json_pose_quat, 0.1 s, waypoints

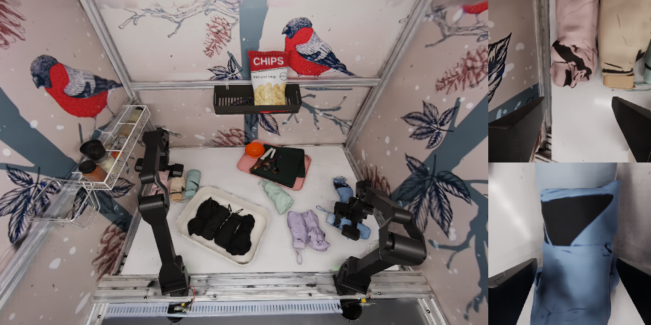R 229 -391 22, 0 0 -100, 88 -47 0, 76. L 398 443 155, -5 32 -95, 5 -94 -32, 62. Camera -131 62 875, 65 0 -76, -1 -100 -1
{"right": {"position": [0.229, -0.391, 0.022], "rotation": [0.002, 0.857, 0.515, -0.001], "gripper": 0.076}, "left": {"position": [0.398, 0.443, 0.155], "rotation": [0.163, -0.986, -0.031, 0.022], "gripper": 0.062}}

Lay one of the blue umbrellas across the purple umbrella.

{"right": {"position": [0.230, -0.392, 0.022], "rotation": [0.002, 0.855, 0.518, -0.002], "gripper": 0.033}, "left": {"rotation": [0.159, -0.987, -0.029, 0.023], "gripper": 0.063}}
